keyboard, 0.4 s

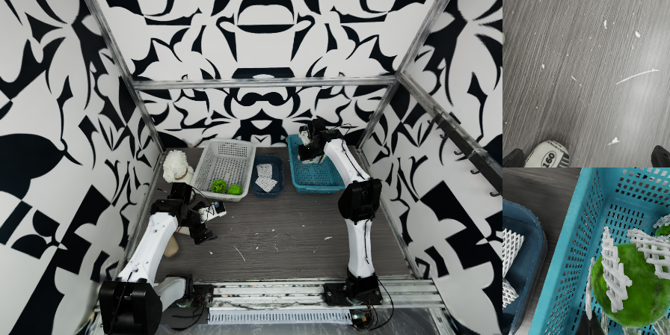R 243 741 673, -15 88 45, 96 2 28, 2. L -155 764 335, 47 87 17, 34 0 -94, 90. Camera 907, 0 78 63, 100 0 0

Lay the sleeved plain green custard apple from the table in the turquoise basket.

R> d1 f51 w1 k3 e2 x2
